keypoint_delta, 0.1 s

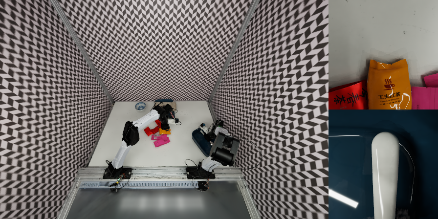R 362 867 384, -8 97 25, 87 -5 49, 11. L 16 802 457, 27 96 0, -1 0 -100, 66. Camera 899, -1 78 63, 100 1 0

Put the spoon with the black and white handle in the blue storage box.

R497505491499500492479504481 L505517498487501491492503500
